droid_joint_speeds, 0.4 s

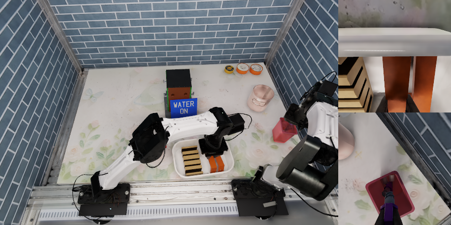R joints -36 71 56 -51 0 0, 231 -477 151, 34 -24 -91, -60 -80 -1, 8. L joints -70 137 120 -74 9 -76, 130 -133 54, -15 -3 -99, 10 -100 1, 23. Camera -179 35 836, 57 0 -82, -3 -100 -2

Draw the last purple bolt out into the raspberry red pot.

[0.00, 0.00, 0.00, 0.00, 0.00, 0.00, 1.00, 0.00, 0.00, 0.00, 0.00, 0.00, 0.00, 1.00]
